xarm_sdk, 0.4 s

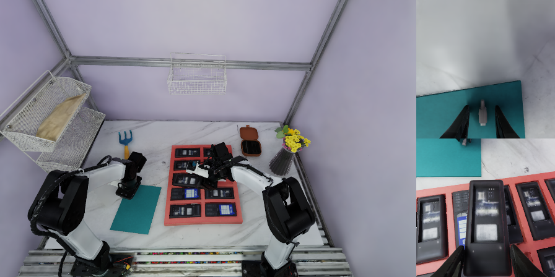R 315 -25 97, 9 64 -76, 99 -10 4, 55. L 279 286 20, 5 25 -97, 98 -22 0, 31. Camera -98 -54 862, 65 0 -76, 3 -100 3
right.set_servo_cartesian([314.6, -25.1, 97.2, 177.3, -40.1, 86.2])
right.set_gripper_position(491)
left.set_servo_cartesian([278.7, 285.8, 20.2, -179.8, -14.8, 77.1])
left.set_gripper_position(280)

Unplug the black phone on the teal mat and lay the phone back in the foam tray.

right.set_servo_cartesian([327.0, -71.9, 93.3, 180.4, -39.7, 89.4])
right.set_gripper_position(358)
left.set_servo_cartesian([277.7, 287.0, 19.7, -179.5, -15.1, 77.0])
left.set_gripper_position(286)
